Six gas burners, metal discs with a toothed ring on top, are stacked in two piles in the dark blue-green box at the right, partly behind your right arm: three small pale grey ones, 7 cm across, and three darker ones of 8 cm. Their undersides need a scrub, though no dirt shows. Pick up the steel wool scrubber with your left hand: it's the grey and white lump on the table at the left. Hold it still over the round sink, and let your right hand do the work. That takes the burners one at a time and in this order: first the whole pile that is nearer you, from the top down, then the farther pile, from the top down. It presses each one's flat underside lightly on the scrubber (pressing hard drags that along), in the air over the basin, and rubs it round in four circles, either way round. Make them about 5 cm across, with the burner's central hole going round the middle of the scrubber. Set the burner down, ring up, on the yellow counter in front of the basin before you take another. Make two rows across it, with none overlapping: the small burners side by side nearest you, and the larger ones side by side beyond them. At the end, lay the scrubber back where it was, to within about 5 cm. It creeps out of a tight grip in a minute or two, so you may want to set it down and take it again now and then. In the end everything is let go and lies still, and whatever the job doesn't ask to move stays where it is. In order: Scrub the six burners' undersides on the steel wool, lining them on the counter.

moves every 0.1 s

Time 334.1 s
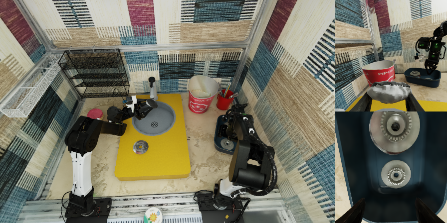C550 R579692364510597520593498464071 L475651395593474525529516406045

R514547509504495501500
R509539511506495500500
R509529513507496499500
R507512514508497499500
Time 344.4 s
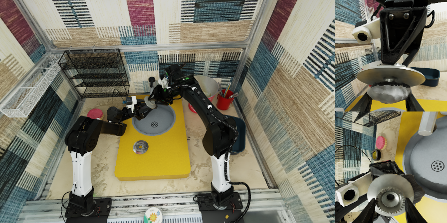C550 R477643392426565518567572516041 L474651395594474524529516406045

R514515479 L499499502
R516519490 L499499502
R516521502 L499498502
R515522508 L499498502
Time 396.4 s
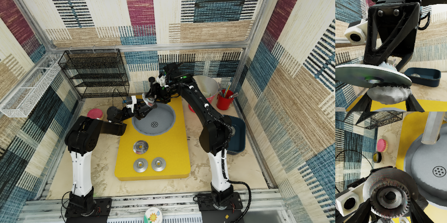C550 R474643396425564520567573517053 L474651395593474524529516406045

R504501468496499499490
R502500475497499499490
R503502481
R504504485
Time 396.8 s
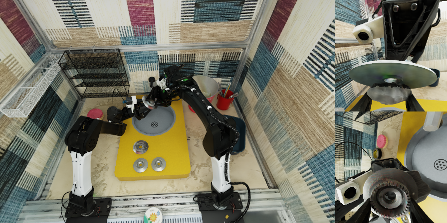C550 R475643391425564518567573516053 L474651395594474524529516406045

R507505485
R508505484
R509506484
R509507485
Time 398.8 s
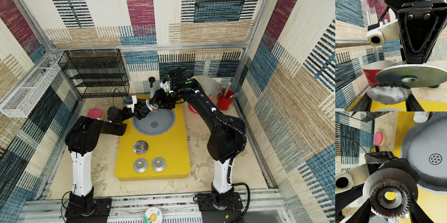C550 R481645386427567517569571516053 L475651395593473525530515406045

R539512436510488473490
R538525426511486468490 L498501500
R528548433511485464490 L498500500
R521564448512486462490
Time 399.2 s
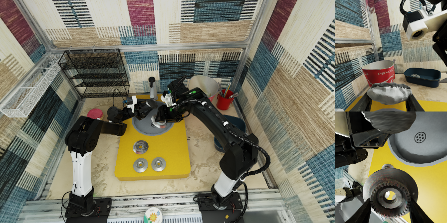C550 R489652363446583514581548534053 L475651395593474525529516406045

R512576466512488462490
R508579479514489464490
R504566492515491470490
R501556501515493475490
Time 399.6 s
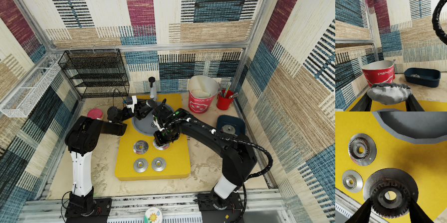C550 R489676350474596513585516551053 L475651395593474524529516406045

R499543510513496482490
R499536514510499487490
R498528517508500492490
R496525518506501495490
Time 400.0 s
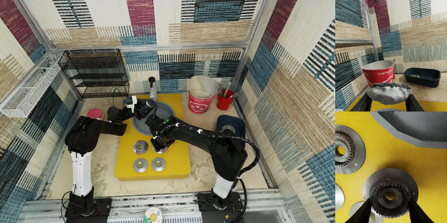C550 R486686353483597519584504554053 L475651395593474524529516406045

R495524516504501496490
R495524515503501496490
R499518511503500496520
R502510508503500497520
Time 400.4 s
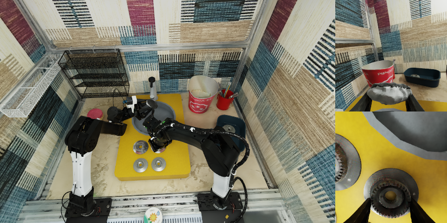C550 R483692356484596521584503554063 L475651395593474524529516406045

R504506505502500497517
R507507503501501496500
R509501501501501495500
R509494501501501495500
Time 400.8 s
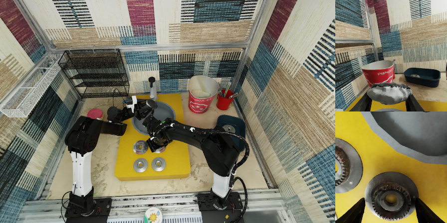C550 R483691356483596522584503554071 L475651395593474524529516406045

R511484497500501496500
R511473494500501496500
R511469492
R511466491
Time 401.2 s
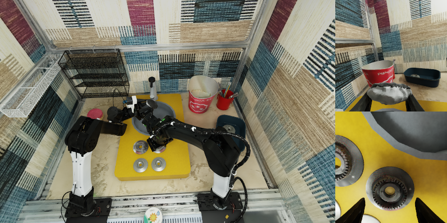C550 R484687355486597521584501554071 L475651395593474524529516406045

R511473492
R510482495
R508489497
R507491498
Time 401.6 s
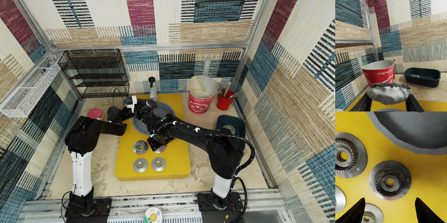C550 R485684354486597520584501555071 L475651395593474524529516406045

R506491499
R505491500
R504491500
R502492501
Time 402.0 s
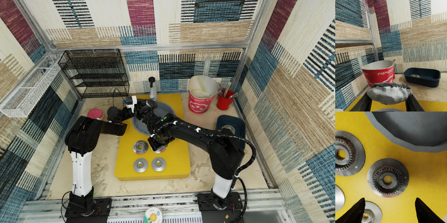C550 R486683354488597521584499554071 L475651395593474524529516406045

R501495501
hold
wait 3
R511497499500502500500
R523493498500505500500
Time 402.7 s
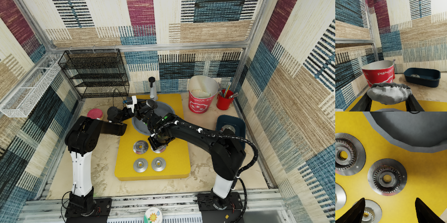C550 R487680354487596523585499553071 L475651395593474524529516406045

R546491503500511500500
R566494507499517499500
R579502516498520498500
R580509520497520498500
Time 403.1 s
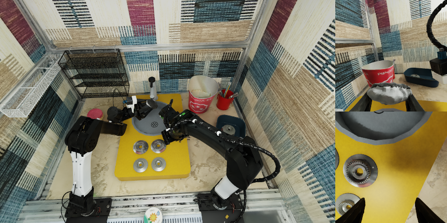C550 R507676359490596527593500536071 L475651395593474524529516406045

R578514523497518498500
R575515523497516499500
R572514523497515500500
R570512525499514501500
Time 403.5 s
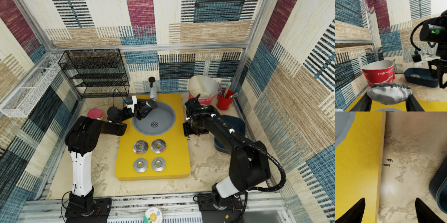C550 R534678368499596527599498511071 L475651395593474524529516406045

R569511526499514501500
R568513527499514501500
R568515529498514501500
R568513533499513502500
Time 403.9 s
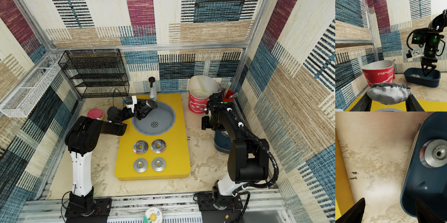C550 R558680375505597525599497488071 L475651395593474524529516406045

R568511535501514502500
R568512535501514502500
R558524529501511502500
R548536524500508502500
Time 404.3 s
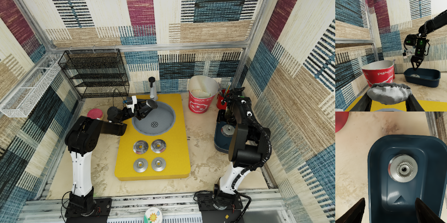C550 R579682384510596525596498471071 L475651395593474524529516406045

R532549515500503502500
R522555511
R513551508501498502500
R509546505501497502500
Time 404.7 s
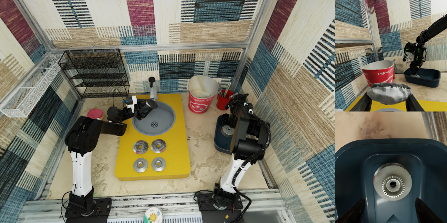C550 R588696387511597523594498467071 L475651395593474524529516406045

R505532505501497502500
R503521504
R501515502
R499514500
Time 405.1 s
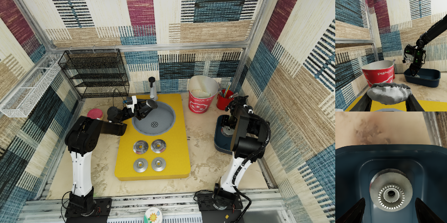C550 R589699389511596526594498467071 L475651395593474524529516406045

R499515498499498502500
R499515497498498502500
R499514497498499502500
R499510497
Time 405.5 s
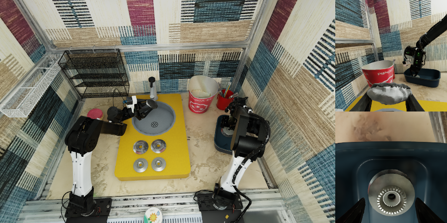C550 R589702388509596525595499468071 L475651395593474524529516406045

R499505499
hold
hold
hold
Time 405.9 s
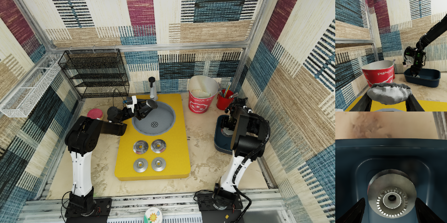C550 R589703388509596525595499469071 L475651395593474524529516406045

hold
hold
R500500499500500500478
R500500499500500500478
R500500499500500500480
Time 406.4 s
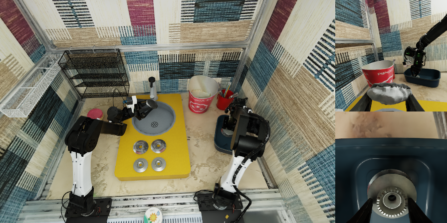C550 R589703388509596525595499469048 L475651395593474524529516406045

R500499499500500500491
R500499499499500500482
R499500499499500500486
R499490499499500500487
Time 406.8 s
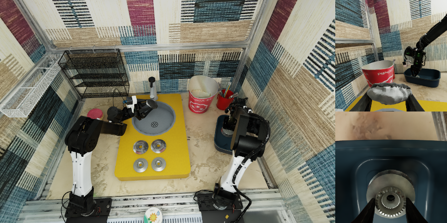C550 R589703388509596525595499469042 L475651395593474524529516406045

R499480499499500500487
R500464499499500500487
R501449502
R497429505503500499490
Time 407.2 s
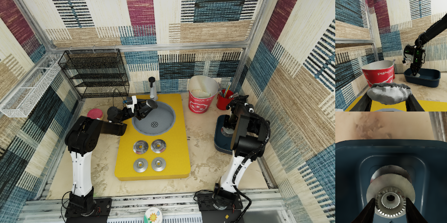C550 R589697388508597521595499469042 L475651395593474524529516406045

R491415503504500499490
R467419500504496507490
R445431498504491515490
R423450495502487522490
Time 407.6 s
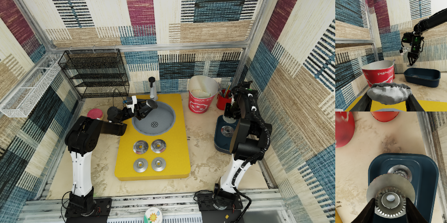C550 R581676391501596527596506474042 L475651395593474524529516406045

R413462495501486525490
R411464496502487527490
R412460499504487527490
R413456502506488527490
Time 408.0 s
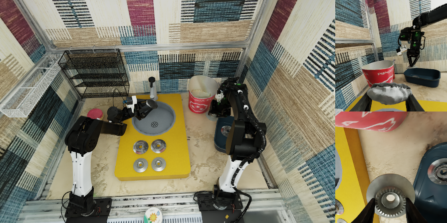C550 R559671390477595523596526487042 L475651395593474524529516406045

R414454503507488527490
R413455503507488528490
R413455503506488528490
R414456504506488528490
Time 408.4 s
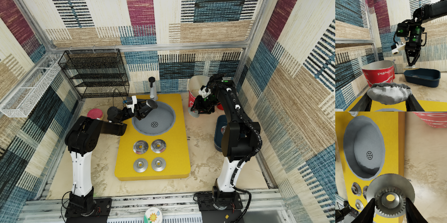C550 R533662390452585521587549501042 L475651395593474524529516406045

R415456507506488528490
R424463510505489526490
R433470512504491523490
R443474514503495516490
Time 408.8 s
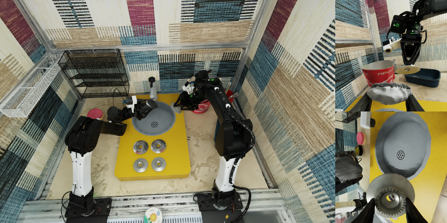C550 R509654391432572516573567512042 L475651395593474524529516406045

R448474515503497511490
R450474516504499507490
R452476516504500506490
R459481515503501504490
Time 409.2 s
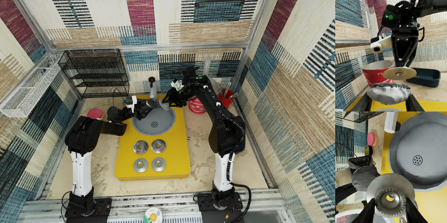C550 R492650395426566513568572515042 L475651395593474524529516406045

R466484515503502503490
R480488513503503502490
R489489509503503501490
R495489507503502501490
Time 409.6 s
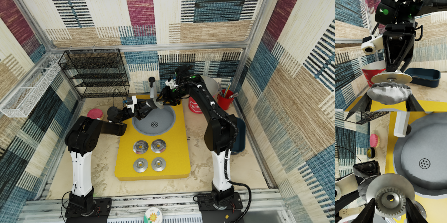C550 R486649397426566514568572514042 L475651395593474524529516406045

R496489507504501502490
R496490505503501502490
R496492504503500501490
R496492504503500501490
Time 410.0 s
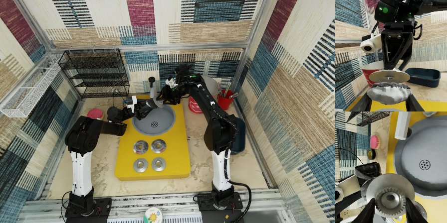C550 R486648397426566515568572514042 L475651395593474524529516406045

R496493503503500501490
R497497501
hold
hold
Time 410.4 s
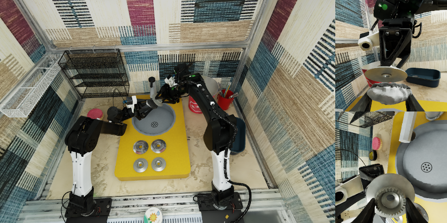C550 R485646398426565516567573515042 L475651395593474524529516406045

hold
hold
hold
R489506500
R477513500
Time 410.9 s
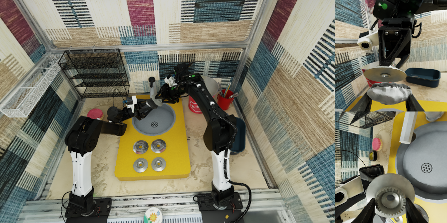C550 R484646398426565517567573516042 L475651395593474524529516406045

R471507499
R471500498
R479492495
R483487487
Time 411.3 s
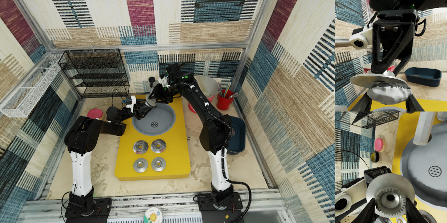C550 R476646398426565519567572517042 L474651396593474526530515406045

R488493476 L502499499
R493494469 L503499499
R499497464498498501490 L502499499
R504502463497497501490 L502499500
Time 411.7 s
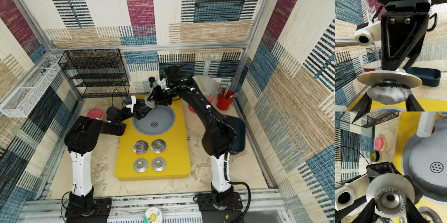C550 R476645392427565520568572515042 L474651395593474525530515406045

R510510471497497501490 L502499500
R513516480498497501490
R514519492498497501490
R515521500498497501490
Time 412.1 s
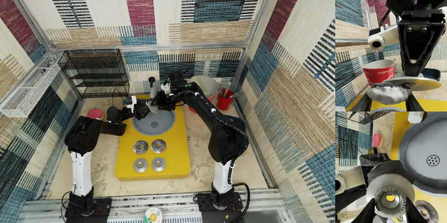C550 R480649389427565520568572515042 L474651395593474525529515406045

R510518510498497501490
R506516515498497501490
R498510520499497501490
R492503522499497500490
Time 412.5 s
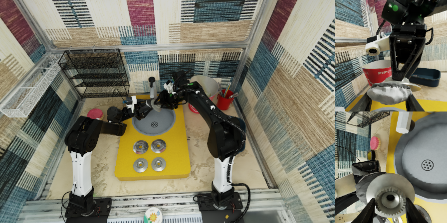C550 R483651395426565520567572514042 L474651395593474525530515406045

R485495516499496500490
R482490508497496500490
R481488496497496500490
R479487487496497499490
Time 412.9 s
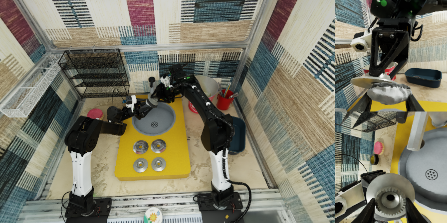C550 R479647401425563521566573517042 L474650396593473525530516406045

R483489477495498499490 L500502499
R486492473495498499490 L500503499
R495500469494499498490 L500503499
R500501463494499499490 L500503500
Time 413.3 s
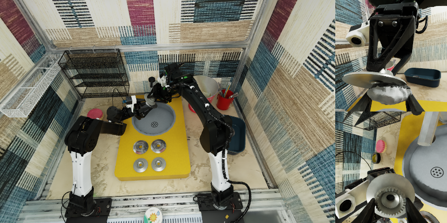C550 R475644397426564521567572517042 L474650395593473524529517406045

R506505461495498499490 L500502501
R509509465496498500490 L500502502
R513515477497498500490 L499502502
R515519488498498501490 L499502502
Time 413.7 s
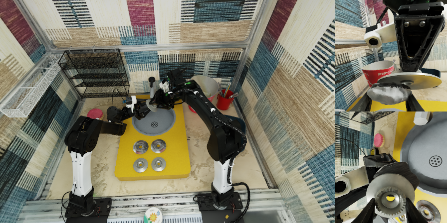C550 R479646388427565519568572515042 L474650395593474524529517406045

R515521500498498501490 L500502501
R514521507498497501490 L500502501
R507515513499497501490 L499501501
R500512519499496501490
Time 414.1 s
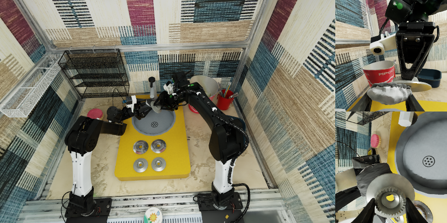C550 R483650390426565519568572514042 L474650395593473525530516406045

R492505522499497500490
R487499520499497500490
R483492509498496500490 L500502499
R481488501497496500490 L501502498
